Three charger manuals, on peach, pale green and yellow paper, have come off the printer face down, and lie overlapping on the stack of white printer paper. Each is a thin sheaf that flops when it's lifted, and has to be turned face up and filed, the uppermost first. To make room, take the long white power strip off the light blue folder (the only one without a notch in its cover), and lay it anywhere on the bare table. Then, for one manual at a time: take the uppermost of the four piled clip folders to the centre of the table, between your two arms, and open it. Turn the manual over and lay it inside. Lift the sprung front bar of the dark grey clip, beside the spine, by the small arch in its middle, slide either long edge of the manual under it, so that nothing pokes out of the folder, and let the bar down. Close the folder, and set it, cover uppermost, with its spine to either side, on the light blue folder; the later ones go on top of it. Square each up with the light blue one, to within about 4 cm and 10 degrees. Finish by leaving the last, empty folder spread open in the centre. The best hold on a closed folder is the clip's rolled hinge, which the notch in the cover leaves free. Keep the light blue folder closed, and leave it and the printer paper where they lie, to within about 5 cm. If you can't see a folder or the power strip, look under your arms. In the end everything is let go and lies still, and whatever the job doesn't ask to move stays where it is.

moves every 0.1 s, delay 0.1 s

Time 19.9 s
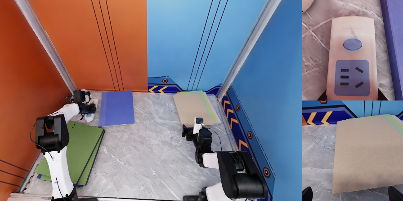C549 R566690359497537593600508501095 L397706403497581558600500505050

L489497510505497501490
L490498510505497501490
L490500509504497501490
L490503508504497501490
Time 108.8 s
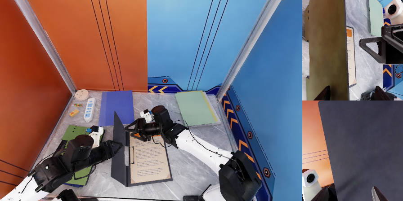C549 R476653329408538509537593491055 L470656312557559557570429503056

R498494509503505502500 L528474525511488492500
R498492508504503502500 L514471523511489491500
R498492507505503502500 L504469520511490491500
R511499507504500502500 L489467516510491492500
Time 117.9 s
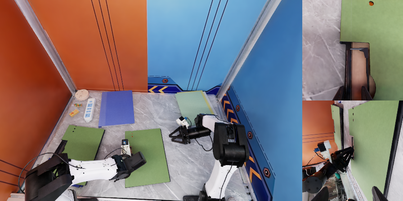C549 R532683335407536493536593501055 L471707319492579561599500512022

L498502498
L498502498
L498502498
L498502498
L499502498
L499502498
L499501498
L499501498
L499501498
hold
L499501499
L499501499
hold
L500501498
L500501498
L499501498499500500478
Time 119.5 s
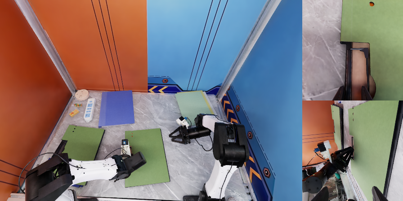C549 R532683335407536493536593501055 L470708319492578562599501513022

L499501499499500500478
L500501499499500500491
L501501498499500499495
L501501498499500499495
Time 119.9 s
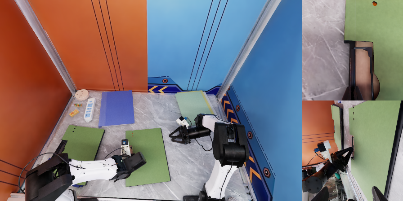C549 R532683335407536493536593501055 L470707319491578562599501513005

L501501498499500499495
L501501499
L501501499
L501501499
L501501498
L501501498
L501501498
L501501499
hold
L501486499
L501471499500500498495
L501456499500500497495
L504443503502500495495
L508436507504499493495
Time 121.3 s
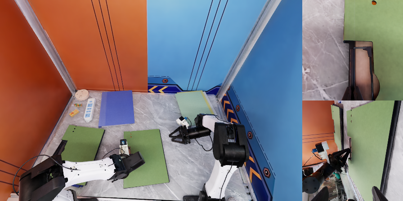C549 R532683335407536493536593501055 L467703315489581557599506511005

L513431512508498490495
L514443515509498490495
L513457515509498491495
L511470514509498492495
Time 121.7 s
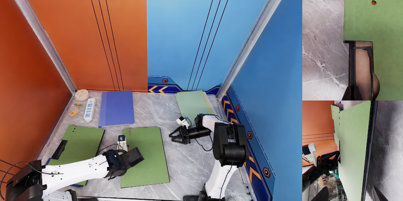C549 R532683335407536493536593501055 L467692315490582556599505510005

L512474514509497492495
L515473517510497490495
L516473517510497489495
L516474517510497489495
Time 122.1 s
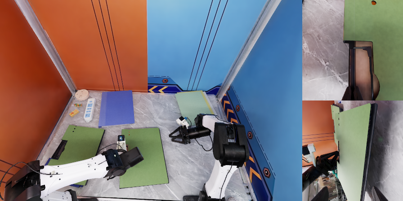C549 R532683335407536493536593501055 L467691315489582556599506510005

L512479514509497491495
L507486511507498494495
L502494507504498498495
L500499504
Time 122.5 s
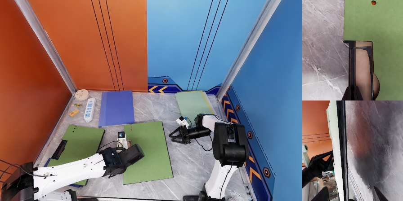C549 R532683335407536493536593501055 L470685318495579561599497512005

hold
hold
hold
hold
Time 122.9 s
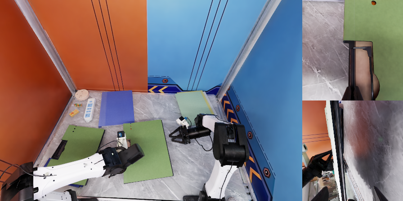C549 R532683335407536493536593501055 L470685319495578562599497513005

hold
hold
L500502499
L500502499
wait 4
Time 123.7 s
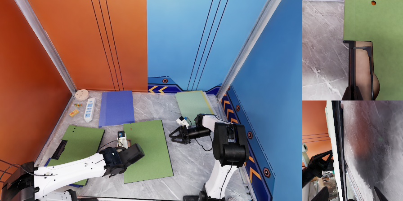C549 R532683335407536493536593501055 L470685319494578562599497513006

hold
L491500512
L483500524
L476501534
L483502525499503500495
L487503523499506499495
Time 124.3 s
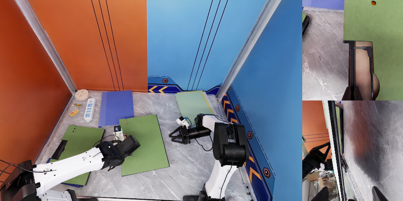C549 R532683335407536493536593501055 L463684329490577563598498519006

L487504524498508499495
L483505529498508499495
L486506523498507499495
L489507523498508499495
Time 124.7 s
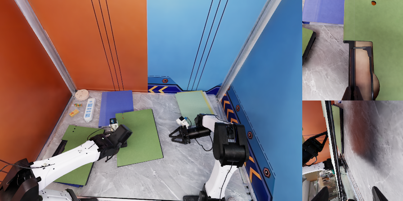C549 R532683335407536493536593501055 L455683339489577563598498519006

L491508525497508499495
L488508531497508498495
L491504527499507498495
L495498530501508496495
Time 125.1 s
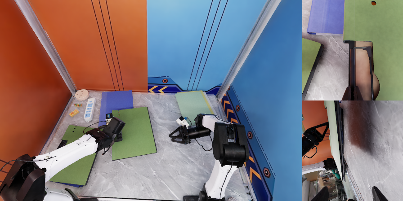C549 R532683335407536493536593501055 L448687346487579560598502519006

L496495534502508495495
L493495540502508495495
L494496533502507496495
L495497531502508496495
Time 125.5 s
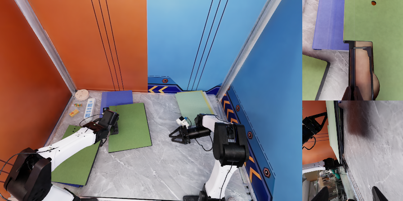C549 R532683335407536493536593501055 L442686357487579560598502518005

L496497533501509496495
L492497539501508496495
L494497533502507496495
L494497532502507496495
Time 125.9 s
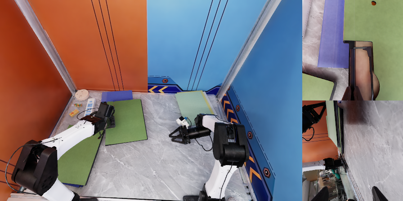C549 R532683335407536493536593501055 L436686367487579560598503517005

L494497533502508495495
L490497540502508495495
L493497531502507496495
L493497531502507496495
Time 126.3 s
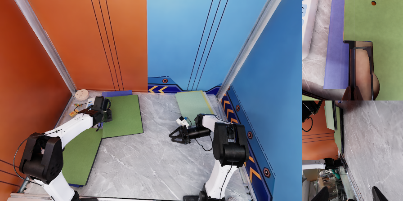C549 R532683335407536493536593501055 L429686377487579560598503517005

L494498533501508496495
L492498539501508495495
L492500529501507496495
L491502526500507496495
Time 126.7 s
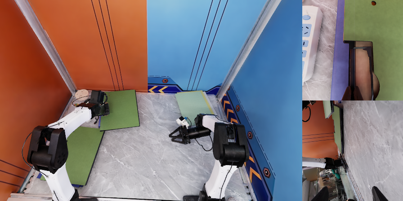C549 R532683335407536493536593501055 L423686388487578561599503517005

L493502527499508496495
L491501536499508496495
L495501526500508496495
L494507523499507496495
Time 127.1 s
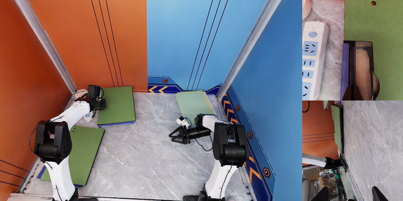C549 R532683335407536493536593501055 L417686399487578562599503516005

L495514522498508497495
L499523523499508497495
L502530516499507498495
L506524506499507498495
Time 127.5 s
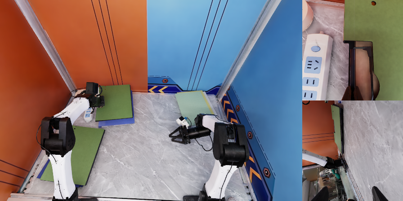C549 R532683335407536493536593501055 L413692404486579560599506515005

L510519506501507498495
L510516507503506498495
L510518507503506498495
L511522504501506498495
